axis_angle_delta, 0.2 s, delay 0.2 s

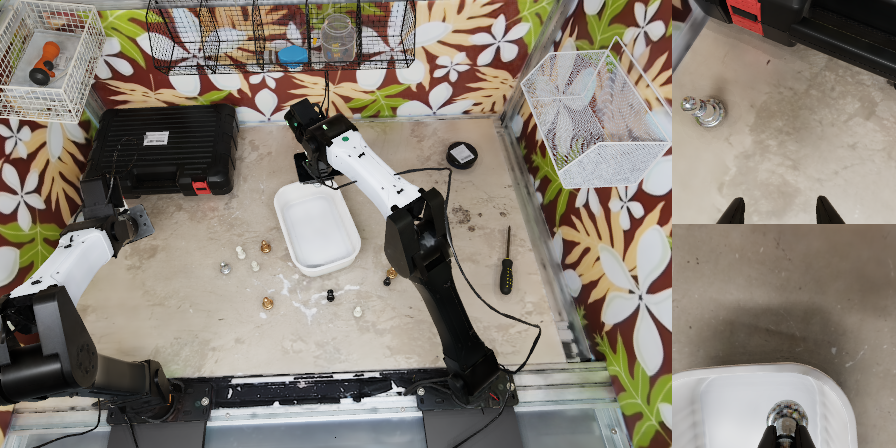R 472 -19 117, 35 11 -93, 21 -98 -3, 12. L 362 396 104, 54 25 -80, 42 -91 0, 39. Camera -111 -48 899, 50 -1 -87, -4 -100 -1

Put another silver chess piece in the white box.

right position: -0.4 -0.1 -0.5; rotation: -0.93 0.28 -0.24 1.8; gripper: 0.0
left position: 2.2 8.9 -1.5; rotation: 0.27 -0.62 -0.74 7.0; gripper: 4.0
